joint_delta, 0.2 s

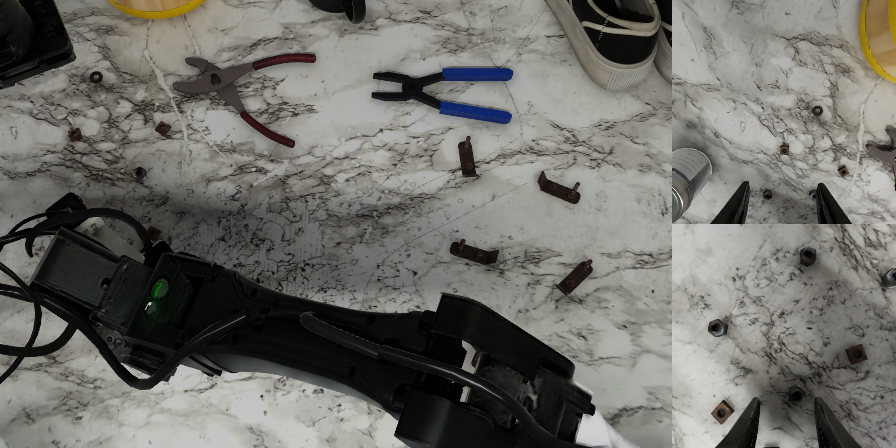R joints 69 140 115 -35 12 25, 234 232 26, 36 37 -86, 68 -74 -3, 38. L joints 1 116 101 -64 -5 -23, 438 327 118, 21 10 -97, 42 -91 0, 47. Camera -1 9 858, 35 2 -94, 1 -100 -1

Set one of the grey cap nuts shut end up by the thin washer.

R496512502512518486500 L500500500500500500499
